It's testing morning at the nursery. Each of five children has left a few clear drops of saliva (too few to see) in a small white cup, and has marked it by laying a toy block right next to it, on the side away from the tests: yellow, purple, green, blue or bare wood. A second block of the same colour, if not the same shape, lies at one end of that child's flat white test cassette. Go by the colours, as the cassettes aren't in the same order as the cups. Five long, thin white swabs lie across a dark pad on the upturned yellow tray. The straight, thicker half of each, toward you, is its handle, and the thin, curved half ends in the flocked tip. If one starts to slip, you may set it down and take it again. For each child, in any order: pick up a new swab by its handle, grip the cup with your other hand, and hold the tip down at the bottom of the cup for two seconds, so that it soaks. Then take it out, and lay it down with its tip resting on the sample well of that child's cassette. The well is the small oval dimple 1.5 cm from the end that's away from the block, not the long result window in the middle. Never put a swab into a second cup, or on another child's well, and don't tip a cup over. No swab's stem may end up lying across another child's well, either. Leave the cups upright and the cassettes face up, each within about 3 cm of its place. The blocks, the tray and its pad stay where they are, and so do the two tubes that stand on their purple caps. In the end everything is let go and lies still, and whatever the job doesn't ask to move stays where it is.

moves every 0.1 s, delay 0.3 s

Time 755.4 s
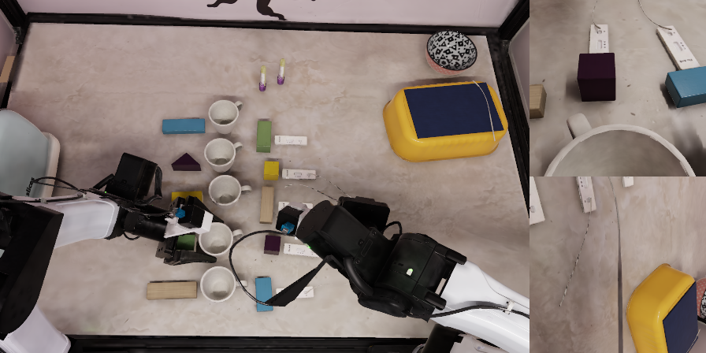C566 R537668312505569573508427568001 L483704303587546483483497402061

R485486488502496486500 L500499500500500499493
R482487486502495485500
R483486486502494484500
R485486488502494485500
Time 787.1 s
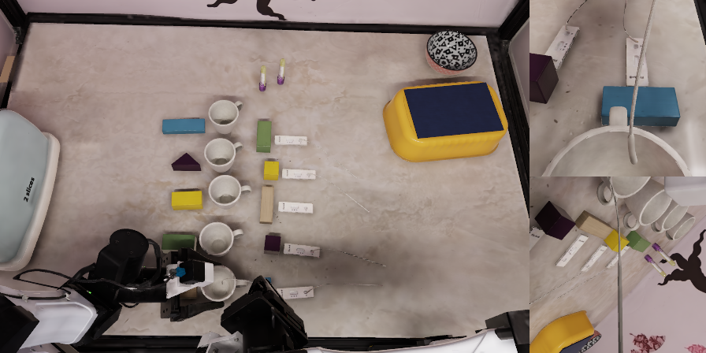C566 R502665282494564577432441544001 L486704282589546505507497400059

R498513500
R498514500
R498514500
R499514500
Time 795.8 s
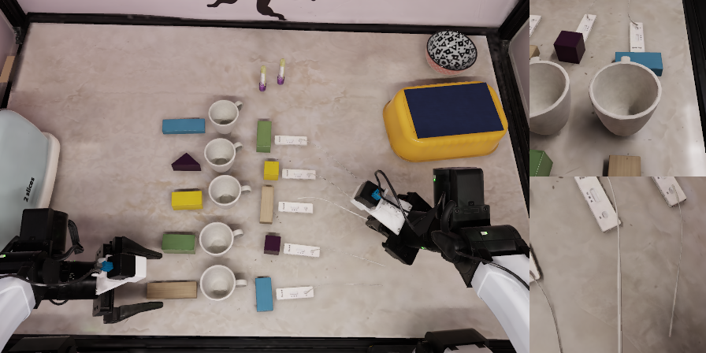C566 R551691313452579539549486586001 L461690282587549506508499400071

R497503505500502509500 L502491497500500496500
R498505505499503509500 L502491498500500496500
R498503504500502508500 L502492498499500496500
R496501502501501506500 L501493499500500497500
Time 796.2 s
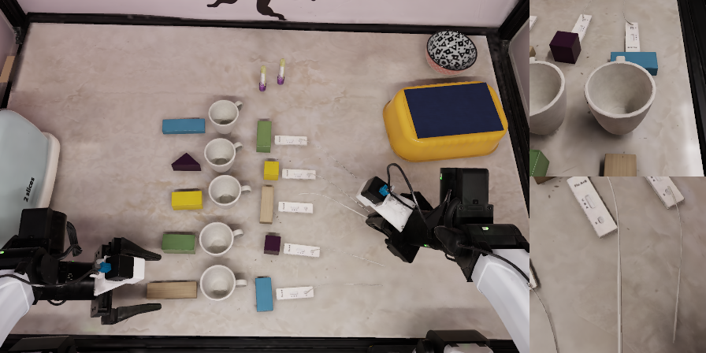C566 R552693314448576539552492585001 L461690281587549505507499400071

R496498501502501505500 L501495499
R496498501502500504500 L501497499
R496499500502500504500
R496499500502500503500
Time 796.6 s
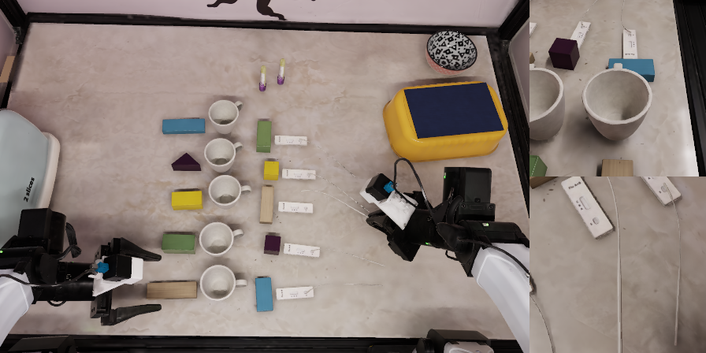C566 R552694315445574539554496584001 L461689281588547505507498400071

R497499500
R498498501
R499497502
R499498501
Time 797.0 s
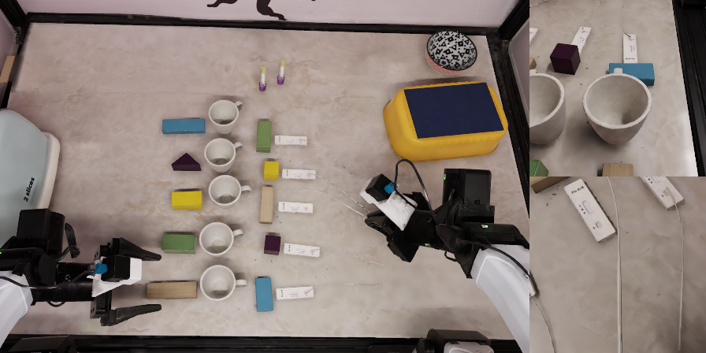C566 R551695315444573539554497584001 L462688281589546505507499400071

hold
hold
hold
hold
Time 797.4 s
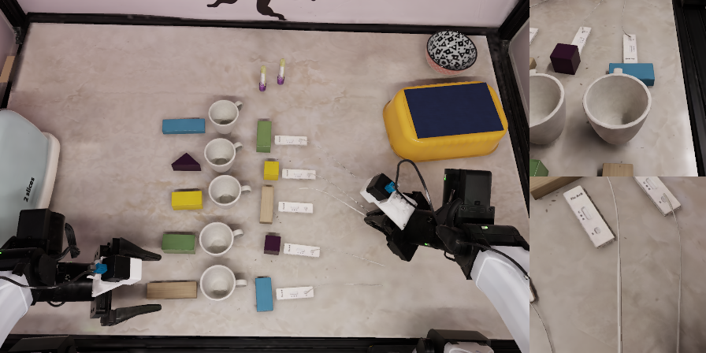C566 R551694315443572540555497584001 L462688281589546505507499400071

hold
R502507498
R504513497
R507524495
R509528497
R508525498
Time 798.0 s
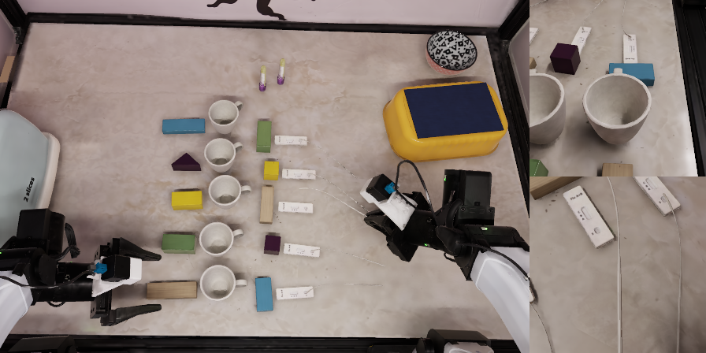C566 R551696314443572540555497584001 L462688281589546505507498400071

R506520501502498499500
R505514503504498499500
R504514503503498499500
R504513501503498499500
